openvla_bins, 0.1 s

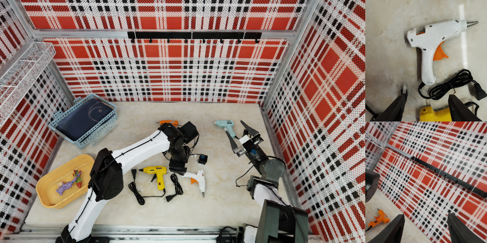R 194 27 740, -55 -80 24, 78 -60 -18, 57. L 2 199 885, 20 66 73, -19 75 -63, 57. Camera 894, 1 -64 -77

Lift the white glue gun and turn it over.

128 128 128 128 128 128 168 128 128 128 128 128 128 169
